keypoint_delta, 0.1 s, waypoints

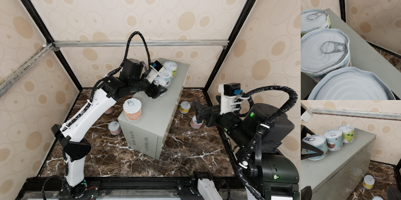R 211 344 283, -25 22 94, 97 -1 25, 97. L 49 412 442, 76 45 47, 53 -1 -85, 73. Camera 799, 0 77 64, 100 0 0

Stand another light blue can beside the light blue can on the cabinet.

R490499501495500498504503500 L501508503495494511510495489
